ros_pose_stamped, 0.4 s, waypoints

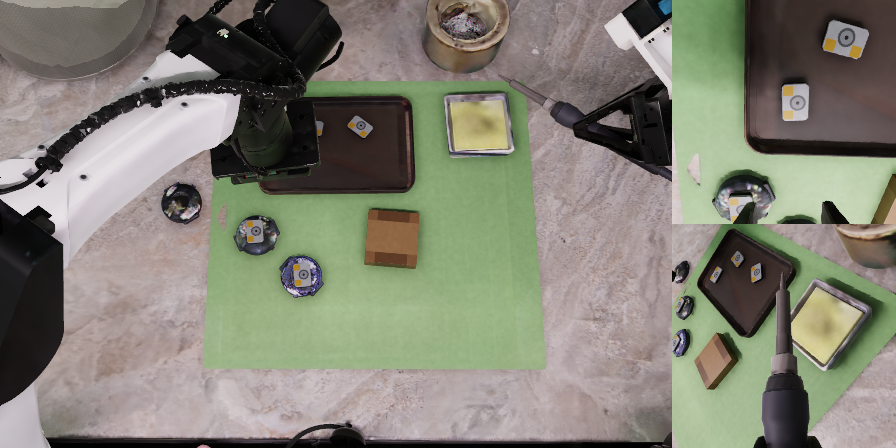R 350 -240 124, 18 76 -63, 60 -59 -54, 18. L 326 74 79, 9 -6 -99, 10 -99 7, 34. Camera 0 5 859, 32 1 -95, 0 -100 -1
right_pose: {position: {x: 0.3500, y: -0.2396, z: 0.1244}, orientation: {x: -0.865, y: -0.255, z: -0.213, w: 0.376}}
right_gripper: {position: 0.0180}
left_pose: {position: {x: 0.3259, y: 0.0741, z: 0.0795}, orientation: {x: 0.997, y: 0.054, z: 0.046, w: 0.034}}
left_gripper: {position: 0.0338}

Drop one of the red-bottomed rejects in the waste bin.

right_pose: {position: {x: 0.3499, y: -0.2394, z: 0.1241}, orientation: {x: -0.864, y: -0.258, z: -0.214, w: 0.377}}
right_gripper: {position: 0.0000}
left_pose: {position: {x: 0.3605, y: 0.0586, z: 0.0453}, orientation: {x: 0.999, y: 0.046, z: 0.019, w: 0.011}}
left_gripper: {position: 0.0344}
